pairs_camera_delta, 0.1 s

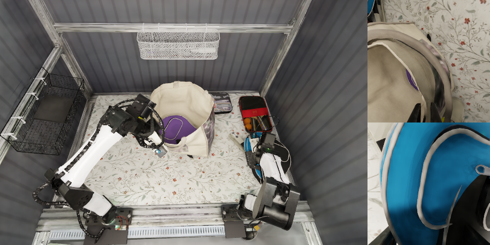R 372 178 993, 18 20 96, 97 -21 -14, 71. L -102 61 789, 41 32 86, -74 67 10, 9. Camera 970, 1 -57 -82

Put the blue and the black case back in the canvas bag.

R: position x=-7 y=+13 z=-1 rotation rx=-2.0 ry=+2.0 rz=+0.4 grip=-6 | L: grip=-9
